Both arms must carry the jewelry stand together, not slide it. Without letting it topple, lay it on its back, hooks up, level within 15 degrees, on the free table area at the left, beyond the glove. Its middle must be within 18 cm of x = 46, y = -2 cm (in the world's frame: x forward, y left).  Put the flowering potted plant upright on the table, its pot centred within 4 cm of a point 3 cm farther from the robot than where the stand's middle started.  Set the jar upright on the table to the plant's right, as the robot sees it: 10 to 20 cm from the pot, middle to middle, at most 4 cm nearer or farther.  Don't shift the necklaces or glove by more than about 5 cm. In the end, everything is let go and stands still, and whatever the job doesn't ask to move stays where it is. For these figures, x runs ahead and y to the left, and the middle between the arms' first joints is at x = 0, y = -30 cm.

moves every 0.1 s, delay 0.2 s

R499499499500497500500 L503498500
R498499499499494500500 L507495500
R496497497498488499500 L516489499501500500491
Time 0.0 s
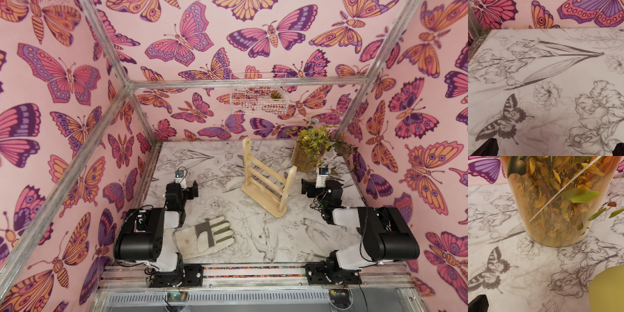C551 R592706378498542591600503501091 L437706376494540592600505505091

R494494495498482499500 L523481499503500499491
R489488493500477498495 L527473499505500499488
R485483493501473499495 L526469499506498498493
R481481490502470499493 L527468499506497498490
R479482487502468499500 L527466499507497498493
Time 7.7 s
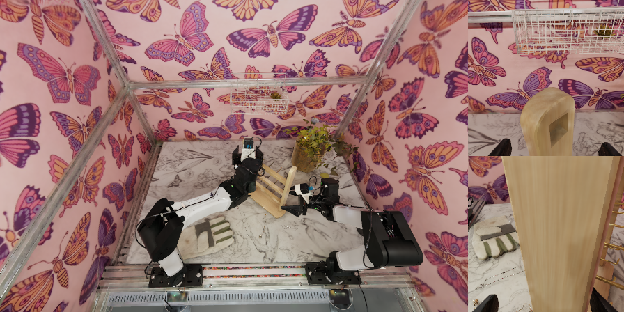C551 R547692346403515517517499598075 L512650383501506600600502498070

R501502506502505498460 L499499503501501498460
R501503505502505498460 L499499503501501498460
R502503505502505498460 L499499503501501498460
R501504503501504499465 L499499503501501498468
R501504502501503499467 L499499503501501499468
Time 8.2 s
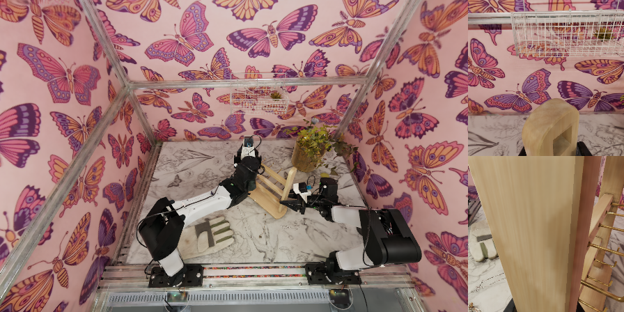C551 R546692347403515519519499598035 L512649384502506600600501498033

R501504502501503499467 L499499503501500499469
R501504502500503499467 L499499503
R501504502500503499490 L498499503
R501504502500503499490 L498499503
R501504502500504499490 L499499503
R501504502500504499490 L499499503
R501504502500503498490 L499499502
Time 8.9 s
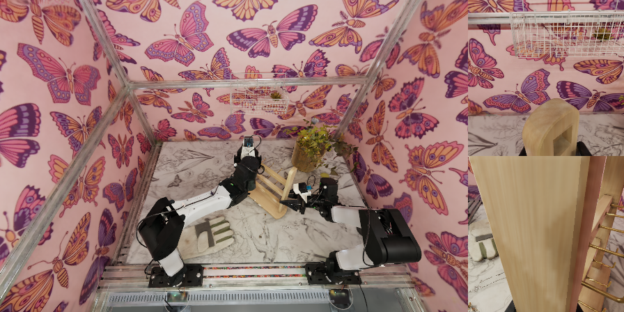C551 R546692347403514519519497598033 L512649384503506600600501497032

R501504502500503498490 L498500503
R501504502499503498490 L498500503
R501504502499503498490 L498499502
R501504502500503498490 L498499503
R501504502499503498490 L498499503
R501504502499503498490 L498500502
R501504502499503498490 L498499502
R501504502499503498490 L498500503
R501504502499503498490 L498499502
R501504502499503498490 L498499503
R501503502499503499490 L498499502
R501503502 L498500503
R501503502 L498499502
R501503501 L498499502
R501503501 L498499502
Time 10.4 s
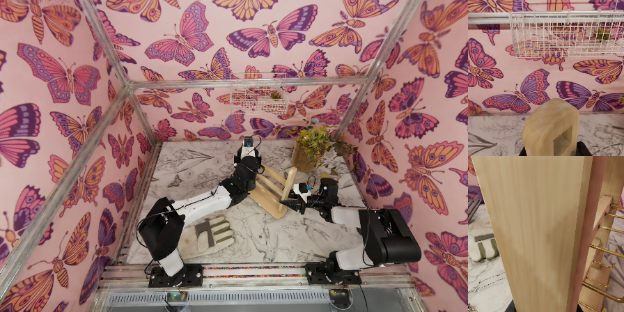C551 R546692347403514519519497598033 L512649384503506600600501497032

R501503501 L498499502
R501503501 L498499502
R501503501 L498500502
R501503501 L498499502
R501503501 L498499501
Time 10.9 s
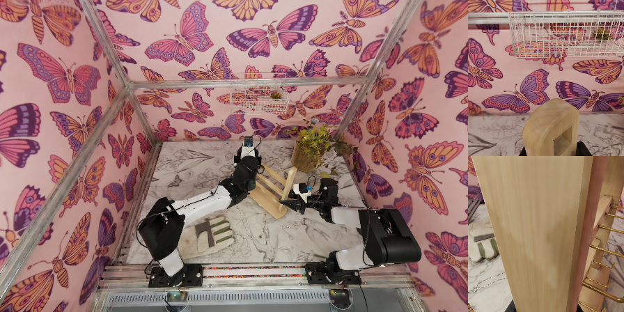C551 R546692347403514520520497598033 L512649384503506600600501496032

R501503501 L498500501
R501503501 L497500501
R501494501 L497491501
R501486501 L497483501
R494468501499504499490 L497466504501502499490
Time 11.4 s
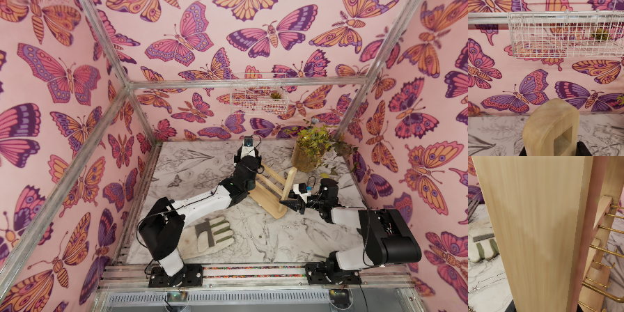C551 R546692347403514521520497598033 L512649385504506600600501496032

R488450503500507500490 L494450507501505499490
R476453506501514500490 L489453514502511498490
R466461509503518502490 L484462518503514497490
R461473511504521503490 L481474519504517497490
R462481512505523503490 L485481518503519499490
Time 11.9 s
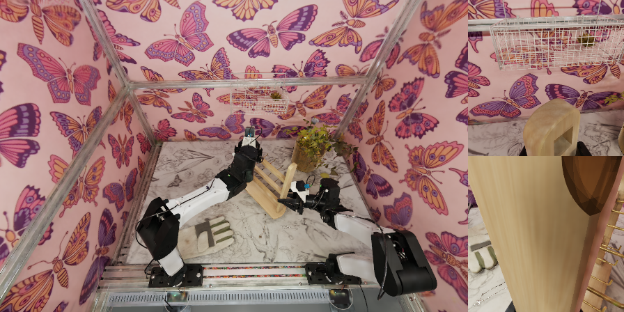C551 R541685345406520529529500596033 L514642388515509598599500485032

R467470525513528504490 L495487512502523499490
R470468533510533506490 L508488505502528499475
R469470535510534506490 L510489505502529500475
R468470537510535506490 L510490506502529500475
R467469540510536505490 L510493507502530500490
